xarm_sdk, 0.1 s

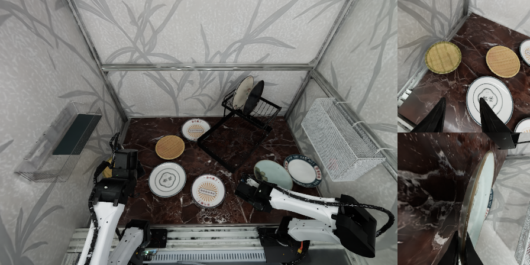R 192 -263 88, 59 -50 -64, 48 -42 77, 7. L 222 346 244, 65 30 -69, 48 -87 7, 45. Camera -120 65 883, 64 0 -77, -1 -100 0
right.set_servo_cartesian([192.0, -262.8, 87.9, 129.6, -0.1, 49.3])
right.set_gripper_position(59)
left.set_servo_cartesian([222.0, 345.7, 243.7, 174.0, -45.8, 33.2])
left.set_gripper_position(404)

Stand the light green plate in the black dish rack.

right.set_servo_cartesian([197.4, -266.6, 95.3, 126.2, -0.3, 49.7])
right.set_gripper_position(0)
left.set_servo_cartesian([242.5, 344.2, 283.7, 154.2, -49.0, 45.7])
left.set_gripper_position(425)
